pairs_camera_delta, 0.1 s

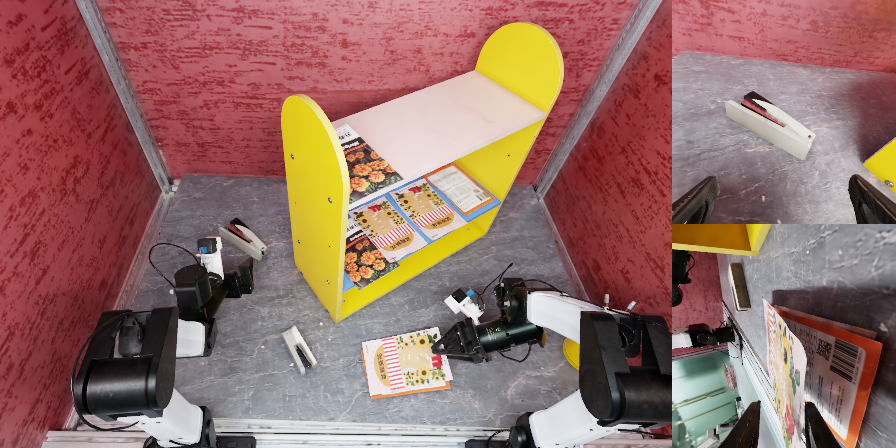R 221 267 826, -86 38 35, 50 49 71, 29. L -251 92 929, 13 -51 85, 99 -1 -16, 88. Camera 871, 2 -64 -77

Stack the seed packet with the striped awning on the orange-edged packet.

R: position x=+15 y=+12 z=+12 rotation rx=-1.0 ry=+8.0 rz=-6.0 grip=+19 | L: position x=+0 y=+0 z=+0
